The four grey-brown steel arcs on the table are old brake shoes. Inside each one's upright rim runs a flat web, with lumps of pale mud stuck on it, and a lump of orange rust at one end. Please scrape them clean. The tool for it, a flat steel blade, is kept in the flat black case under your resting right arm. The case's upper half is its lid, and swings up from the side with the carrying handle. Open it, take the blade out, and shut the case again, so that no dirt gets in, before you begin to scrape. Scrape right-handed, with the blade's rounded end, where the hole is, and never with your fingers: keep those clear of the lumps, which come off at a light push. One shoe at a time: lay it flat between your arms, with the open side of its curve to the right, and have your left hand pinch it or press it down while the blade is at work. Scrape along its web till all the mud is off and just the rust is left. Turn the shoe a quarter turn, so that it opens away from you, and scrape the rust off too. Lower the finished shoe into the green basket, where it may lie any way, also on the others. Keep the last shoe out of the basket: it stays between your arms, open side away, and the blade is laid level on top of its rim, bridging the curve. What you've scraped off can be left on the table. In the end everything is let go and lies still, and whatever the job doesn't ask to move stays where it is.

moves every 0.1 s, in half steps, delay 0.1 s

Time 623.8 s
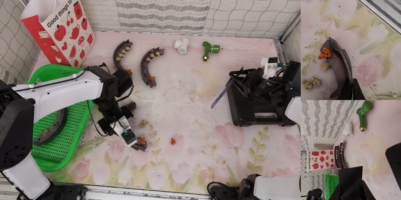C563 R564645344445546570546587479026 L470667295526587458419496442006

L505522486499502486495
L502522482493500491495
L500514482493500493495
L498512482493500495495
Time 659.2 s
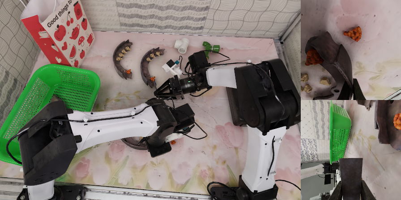C563 R497662335406529485526595519026 L495672289494600497535499406006

R502518498508502503490 L453508488494496521495
R500512500 L453508488494496521495
R496504504504504502490 L453508486494496521495
R491502507506506501490 L453508488494496521495
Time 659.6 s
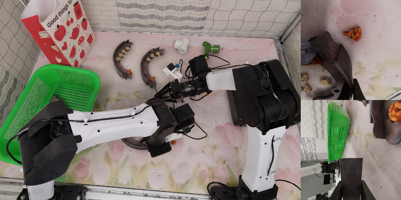C563 R498665334405528485525595521026 L495672289494600497535499406006

R482504502506508499490 L453508488494496521495
R474502496508510499490 L453508486494496521495
R466500497510508497490 L453508486494496521495
R462496502510508495490 L453506486494496521495
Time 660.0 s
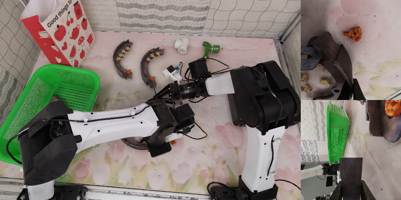C563 R497666333404526487524596517026 L495672289494600497535499406006

R459494510509508493490 L453506486494496521495
R453492512509508493490 L453506486494498521495
R456478524509512493490 L455506486494500521495
R467464537510516495490 L455506486494500521495
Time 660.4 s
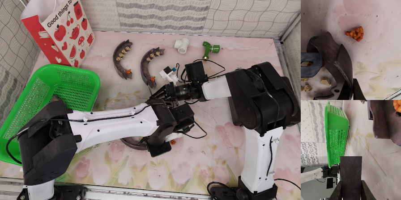C563 R492667332404527488525596516026 L495672289494600497537499407006

R486450547510520497490 L455506486494500521495
R493436553514520499490 L455506486494500521495
R494438547518516500490 L455506486494500521495
R496442541520512502490 L455506486494500521495
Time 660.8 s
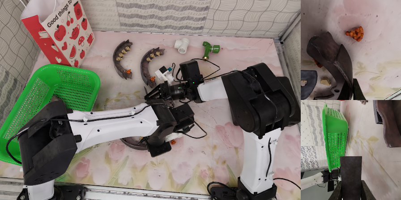C563 R488666333405529491528595512026 L495672289494600497537499407006

R497454536518510502490 L455506486494500521495
R499462532518510502490 L455506486494500521495
R499462530518510502490 L455506486494500521495
R499462530518508502490 L455506486494500521495
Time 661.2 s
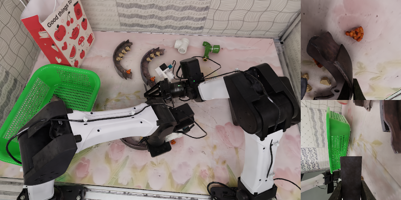C563 R488664334405529493528595512026 L495672289494600497537499407006

R500466524516506501490 L455506486494500521495
R499476516510504501490 L455506486494500521495
R499488512506502499490 L455506486494500521495
R501498506 L455506486494500521495
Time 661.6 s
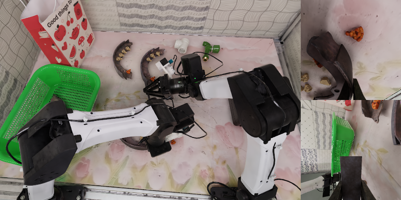C563 R488659338404529498528594518026 L495672289494600497537499407006

L455506486494500521495
R502504498 L455506486494500521495
R502504498 L455506486494500521495
R502504498 L455506486494500521495
R502504498 L455506486494500521495
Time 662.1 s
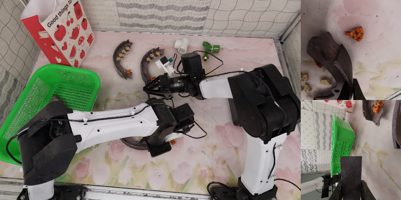C563 R488659338404529499528594519026 L495672289494600497537499407006

R502504498 L455506486494500521495
L455506486494500521495
L455506486494500521495
L455506486494500521495
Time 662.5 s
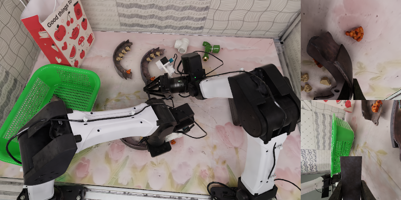C563 R488659338404529498528594519026 L495672289494600497537499407006

R518490518496500500490 L452506484494500521495
R538482537494500499490 L448506483492500523495
R562470557498516496490 L442486479490500525495
R576472559499532494490 L435468476491500529495
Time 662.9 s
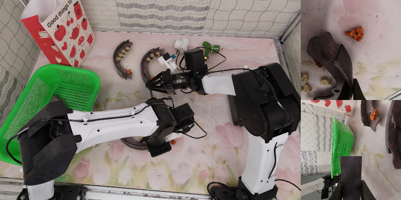C563 R491656344404530501529594519026 L495672289494600497537499407006

R591484528495552490490 L431434472489496531495
R604482512495566488490 L427400471487492531495
R612484500495574486490 L437366468489472531495
R617484505497578486490 L461342473494454521495
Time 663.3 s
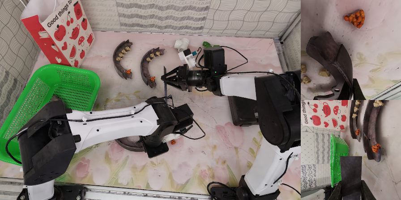C563 R507654347409535523538592508026 L490669287486599493538499408006

R621490505497580484490 L496332480501432508495
R625496502495580484490 L510332479504416502495
R620494499495576486490 L489350487503414494495
R618492495497572486490 L463370495501418490495
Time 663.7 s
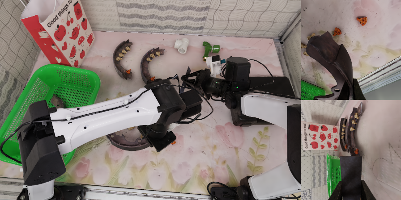C563 R525651345427543553546588490026 L494651288489599491564500423006

R578494495499548492490 L405402511496428496495
R542500496500528496490 L360408531496434502495
R514512497498512500490 L326420548496438504495
R506516495496506500490 L314430553497442506495
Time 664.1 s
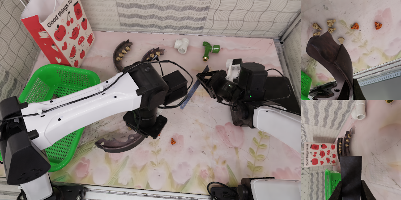C563 R536647344443545569546587482026 L484645294495599487587498451006

R504514496 L316442549496444504495
R504510498 L321448545498448502495
R504510498 L327454544500450498495
R502510498 L336456547504452496495
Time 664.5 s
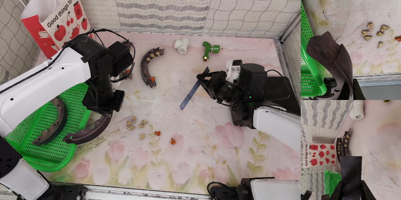C563 R536648344443546569546586481026 L456643308497599484599500485006

R502508500 L358476547508460495495
L382498547512468495495
L417530532512482495495
L444550523512490495495
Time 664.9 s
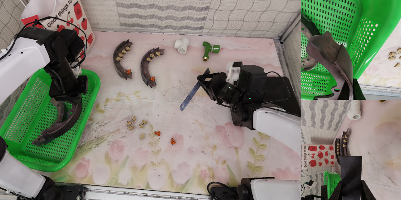C563 R537649343444546569546586479026 L431647319502599486599500513006

L471564511508496495495
L487568507508500497495
L498564504506502497495
R500504498 L502560502502502498495
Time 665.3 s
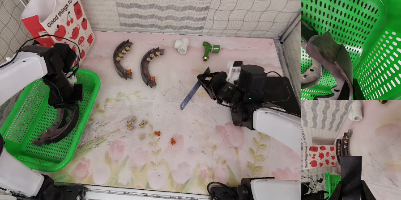C563 R537649344445545570546587480026 L425662319503599487598500517006

R500504498 L502540496498500498495
R500504498 L499526488494500499495
L499506492
L499504492
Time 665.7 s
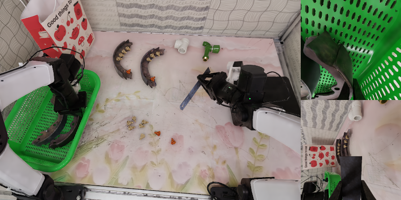C563 R537649344445546570546587480026 L425671318503599485599500517006

L499504492
L499504492
L499504492
L499504492
L499504492
L499504492
L499504488494500499515
L496502482492500501515
L495476472488500501512
L488450461482502506500
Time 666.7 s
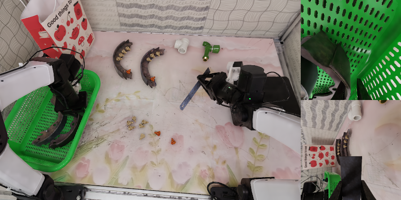C563 R537649344445546570546587480026 L426671318505599486598498517019

L486406459482500506500
L491364473488500503500
L505348510506498501500
L514352525514496501500
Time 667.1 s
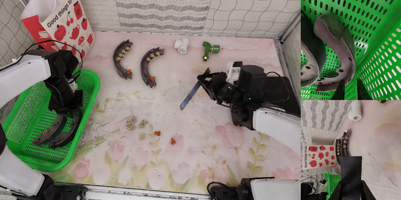C563 R537649344445546570546587480026 L424661315502598479599502517019

L547396556524494502500
L580434583532494501500
L612470606538498502500
L624494623542498502500
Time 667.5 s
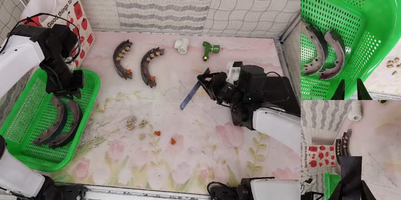C563 R537649344445546570546587480026 L432645325501600494598500517019

L627504631544496502500
L627498635546496502500
L629492635548498502505
L631490630546500502505
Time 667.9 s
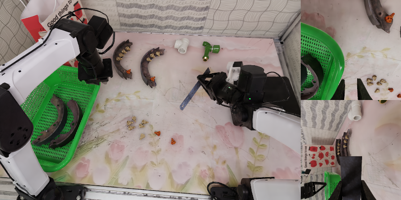C563 R537649344445546570546587480026 L451649343498599511599500514020

L621502613536500501505
L612512600526500500500
L599526589518500498500
L594534582514500497500
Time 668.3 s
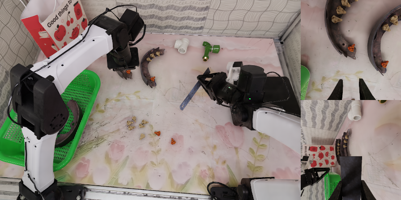C563 R537649344445546570546587479026 L469652358498597526599499512026

L561522549508500497500
L532504519
L510488497
L508474501
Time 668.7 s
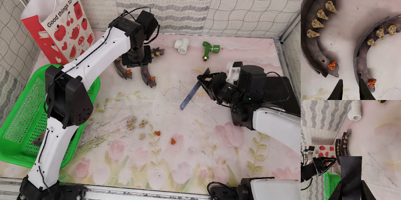C563 R537649344445546569546586479026 L479659368498596529599498511026

L511476505506500497500
L511478505506500497500
L511482505
L508492499
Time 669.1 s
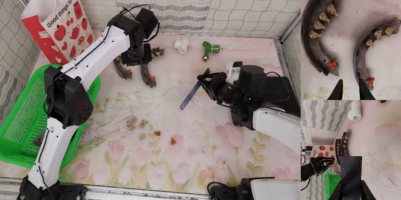C563 R537649344445546569546586479026 L479657369499595531599497511026

L506498497
hold
hold
hold
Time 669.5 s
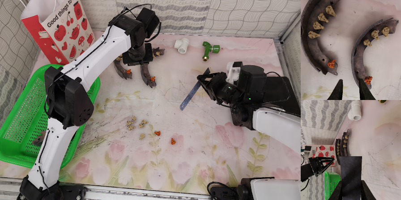C563 R537649344445546569546586479026 L480656368499595531599497511026

hold
L509522513497500492500
L516540525497500486500
L521550528495500484500
L516560523495500486500
L508554519495498490500
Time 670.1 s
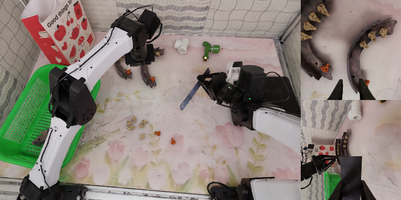C563 R537649344445546569546587479026 L483660370502595530599494511026

L501544516497498492500
L499536512497498492500
L497540506495500494500
L496540502496500496500
